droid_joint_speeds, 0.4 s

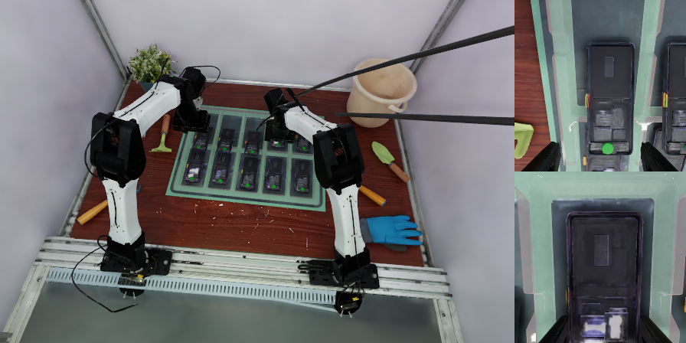R joints 26 130 101 -41 9 26, 472 -105 21, 33 -2 -94, -5 -100 0, 52. L joints -16 120 103 -63 -2 -14, 428 188 91, 15 -1 -99, -4 -100 0, 63. Camera -147 -45 872, 48 1 -88, 6 -100 2

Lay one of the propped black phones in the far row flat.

[0.00, -0.02, 0.00, -0.02, -0.02, 0.02, 0.24, 0.00, 0.00, 0.00, 0.00, 0.00, 0.00, 0.29]
